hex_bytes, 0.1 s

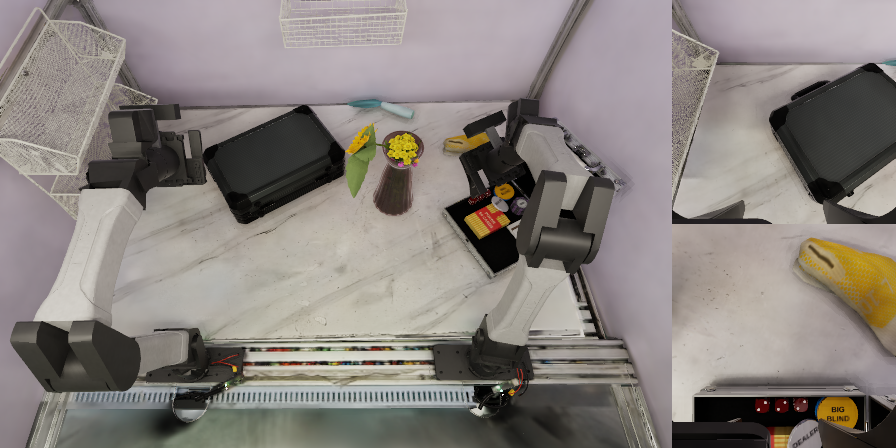R 350 815 539, -16 94 31, 90 0 45, 74. L -326 657 481, -3 67 74, 100 1 3, 74. Camera 887, -2 88 48, 100 2 0

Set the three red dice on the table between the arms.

7E17FA839800800800000800800800800800800000
